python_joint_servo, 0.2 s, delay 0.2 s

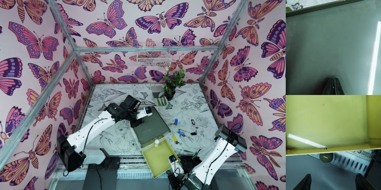R joints 133 78 48 -67 21 112, -80 -131 85, 31 16 -94, 37 -93 -4, 66. L joints -43 74 70 -56 19 30, 193 50 223, 13 -57 -81, -98 -22 0, 0. Camera -153 47 902, 64 0 -77, -1 -100 -1
right.servo_j([2.316, 1.354, 0.836, -1.164, 0.365, 1.958])
right.gripper.move(0.066)
left.servo_j([-0.747, 1.285, 1.227, -0.980, 0.333, 0.524])
left.gripper.move(0.000)

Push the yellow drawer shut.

right.servo_j([2.240, 1.492, 0.759, -0.939, 0.478, 1.790])
right.gripper.move(0.068)
left.servo_j([-0.745, 1.297, 1.229, -0.988, 0.329, 0.531])
